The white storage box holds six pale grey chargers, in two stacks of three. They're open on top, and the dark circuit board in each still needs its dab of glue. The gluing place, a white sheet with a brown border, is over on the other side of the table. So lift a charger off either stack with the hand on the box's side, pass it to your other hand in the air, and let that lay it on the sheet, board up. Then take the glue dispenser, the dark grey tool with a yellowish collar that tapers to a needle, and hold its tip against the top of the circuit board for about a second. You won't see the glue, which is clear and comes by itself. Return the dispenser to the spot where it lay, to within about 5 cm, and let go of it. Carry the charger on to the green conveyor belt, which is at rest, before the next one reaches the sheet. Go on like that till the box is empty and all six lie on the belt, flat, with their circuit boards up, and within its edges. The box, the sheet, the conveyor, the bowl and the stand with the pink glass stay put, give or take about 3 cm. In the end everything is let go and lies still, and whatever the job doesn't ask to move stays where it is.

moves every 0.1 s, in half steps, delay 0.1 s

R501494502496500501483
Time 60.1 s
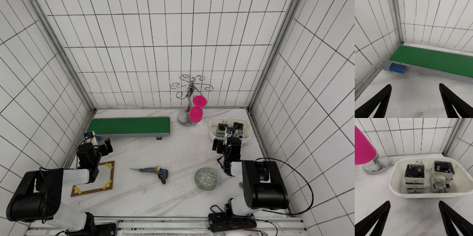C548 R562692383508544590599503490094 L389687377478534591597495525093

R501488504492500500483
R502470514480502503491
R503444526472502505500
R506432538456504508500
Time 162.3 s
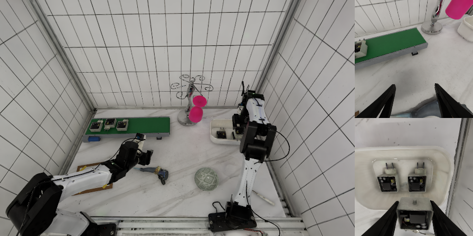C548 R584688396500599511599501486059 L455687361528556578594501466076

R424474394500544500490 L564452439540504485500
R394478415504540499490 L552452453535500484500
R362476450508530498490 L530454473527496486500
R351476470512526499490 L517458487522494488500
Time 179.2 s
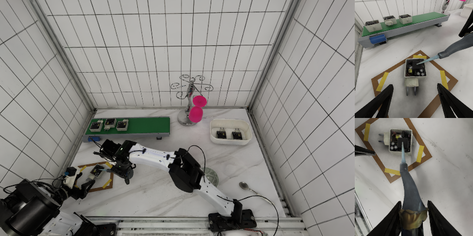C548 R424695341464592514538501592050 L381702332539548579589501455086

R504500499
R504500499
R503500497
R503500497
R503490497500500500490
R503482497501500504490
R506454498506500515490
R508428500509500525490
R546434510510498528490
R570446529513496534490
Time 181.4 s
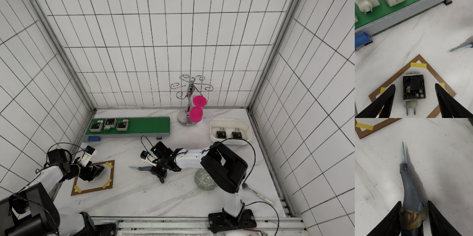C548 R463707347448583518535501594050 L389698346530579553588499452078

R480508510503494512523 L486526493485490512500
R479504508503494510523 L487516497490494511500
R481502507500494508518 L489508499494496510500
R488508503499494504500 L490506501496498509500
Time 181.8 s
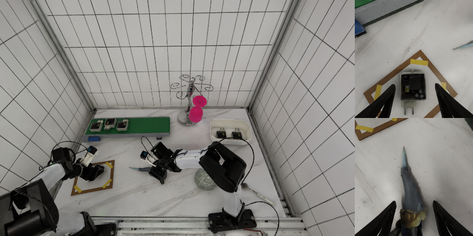C548 R461708348445581520535501594071 L389701345527583548589498455078

R491510505499496504500 L492504500496498509500
R490510503499496502500 L492504500496498509500
R492510502 L492502500498498509500
R496508501 L492500502500498506500
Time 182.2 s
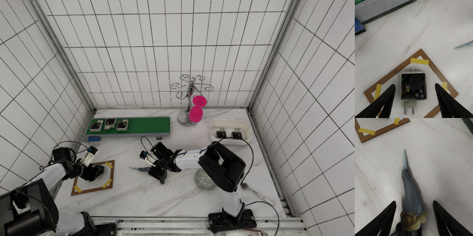C548 R460708348444581519534501594071 L389702345525585547590499456078

R497502503 L494498502
R497496505 L499496502
R497494505 L499496502
R499496504 L501496504
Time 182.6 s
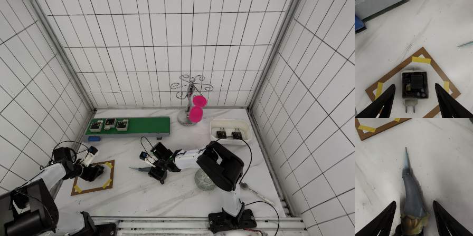C548 R460709348444581518532502595071 L388702344523586546590500456078

R501498502 L501496504
L501496502
R504502499 L501496502
R504502499
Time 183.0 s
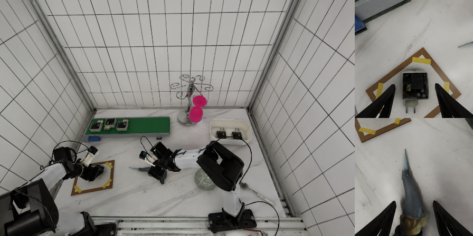C548 R460708348443580518533502595071 L388702345522585547590500456078

hold
hold
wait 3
R501486498 L502512499
R501470498 L502522499
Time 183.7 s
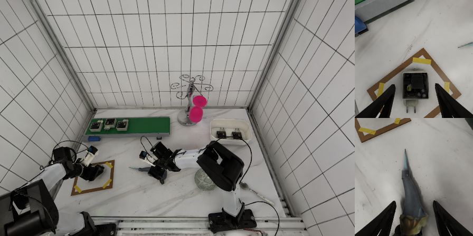C548 R460709348443580518533502595071 L388702345522585547590501456078

R504426499 L502536499
R502378501 L505552495
R545362513498514501500 L506556492495500495500
R590374519495526497500 L506548492495500497500
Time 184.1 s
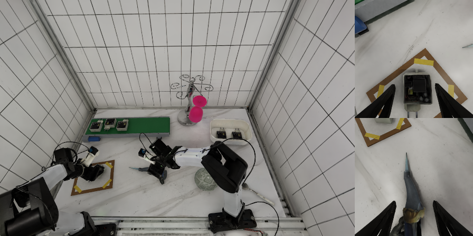C548 R460699349444581518533502594071 L387705346521585549590502456078

R646432521484540488505 L505532495
R673478520478550481505 L503522495
R682506515474554480500 L504520493495500497494
R686516512473556478500 L506522490495500495494
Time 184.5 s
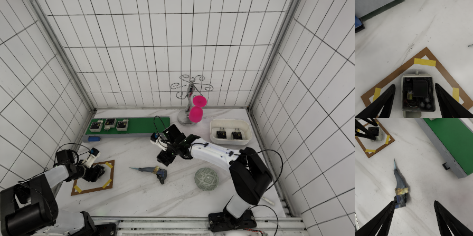C548 R479684356448581527551504586075 L387707346521584550590503456076

R682510513476556480500 L507522488493500496493
R680504514478556481500 L507522488493500496500
R677504512478554481500 L507518488493500496474
R677506510476554481500 L506512492495500497476
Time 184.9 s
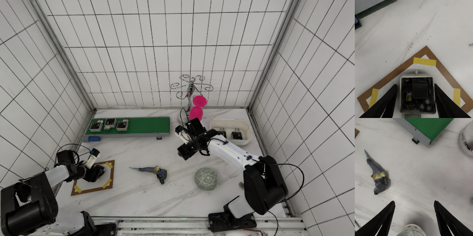C548 R508684363464587532575507566075 L388709346522585548590502456063

R673506513476554481500 L503506495498500499487
R667496521479552483500 L503506495498500501486
R655490545481550484500 L501492496498500501486
R645496562481548484500 L501478496
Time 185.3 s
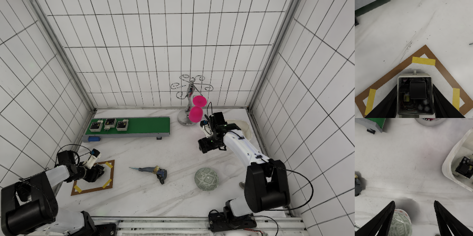C548 R536684369480592532593507537075 L388709345522585548590501456059

R624504585480544487500 L504438499
R608506600482544488500 L503398505
R578506620485540492500 L517368541502494501490
R558506631488540493500 L529360571504488501490
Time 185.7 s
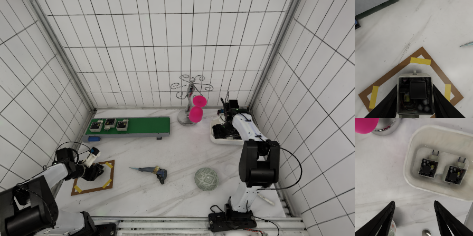C548 R557684387492595529599504513075 L389702346523585547590500456059

R534536613482534494500 L551400598502480499490
R522564589474528497500 L559436611499470498490
R511590532466520497500 L558470623497464497490
R505600497464514497500 L551476637502458499490
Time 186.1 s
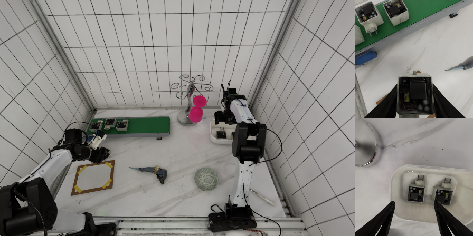C548 R563689410497596526600504498075 L400689361522585548591500458059

R502578470468508498500 L545462653511456501490
R501548475477506498500 L544450664518456504490
R502520485486504495500 L547446668519456503490
R502508491493504496500 L548450665519458501490
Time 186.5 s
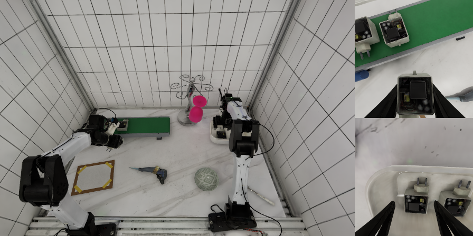C548 R563702409497599513600504495075 L412689382515587548596498472059

R503504489493502496500 L549454659517458502490
R501506487493502496500 L549458651513458501490
R501506487493502496500 L543466636509460502490
R501506489493502496500 L539476622505464503490
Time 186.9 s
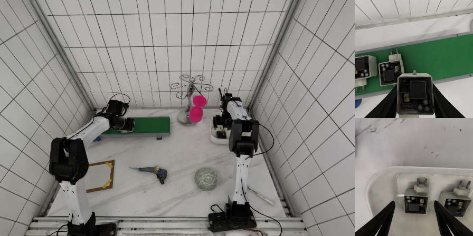C548 R563702409497599513600504494075 L423686404510584554599499485059

R501506489493502498500 L519506578497470505490
R500506492 L501534543492478508490
R498504494 L486540508488484509490
R497504497 L482526503492488508490
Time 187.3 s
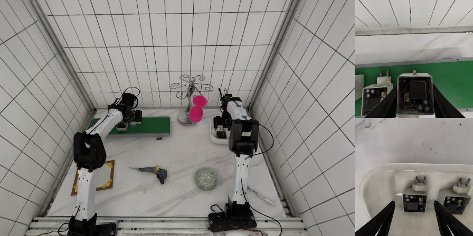C548 R564702408498599511600503493075 L431690421503584553600498497059

R496502499 L483496507500492506490
L487474514507494504490
L488466518510494506490
L488466518510494506490
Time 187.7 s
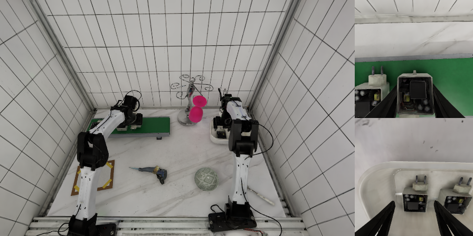C548 R564702407498599510600502493075 L430696419501588548600500499059

L488468518510494506490
L488470518509496504490
L489480513507496504490
L492488508
